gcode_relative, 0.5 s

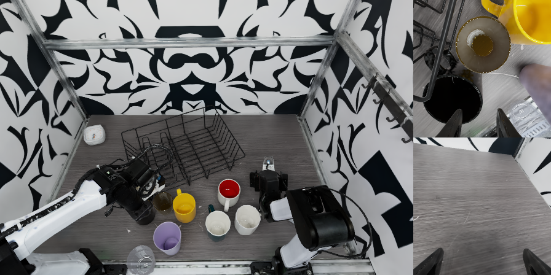R 355 -319 58, 84 -27 -48, -18 -96 22, 96. L 183 154 127, 11 -11 -99, -72 -70 -1, 38. Camera -121 -56 889, 63 -1 -78, -1 -100 0

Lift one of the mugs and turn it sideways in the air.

T2 G91 G1 X0.4 Y1.3 Z-26.9 A0.0 B0.0 C0.0 S37.9
